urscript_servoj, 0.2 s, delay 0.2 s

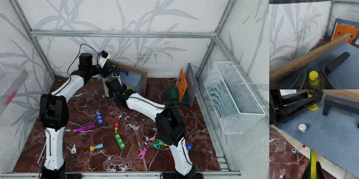R joints 45 120 100 -17 28 20, 469 44 200, 83 15 -53, 17 -99 -1, 6. L joints -11 127 111 -5 44 12, 578 67 264, 52 -81 -27, -84 -54 3, 24. Camera -151 -43 902, 65 -2 -76, -1 -100 2
servoj([0.7771, 2.0926, 1.7394, -0.3032, 0.4952, 0.3448]) # right
rq_move(239) # right
servoj([-0.1982, 2.2104, 1.9392, -0.0838, 0.7684, 0.2147]) # left
rq_move(190) # left

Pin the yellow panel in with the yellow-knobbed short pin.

servoj([0.7765, 2.0960, 1.7356, -0.2964, 0.5019, 0.3492]) # right
rq_move(255) # right
servoj([-0.1988, 2.2064, 1.9354, -0.0731, 0.7661, 0.2142]) # left
rq_move(192) # left
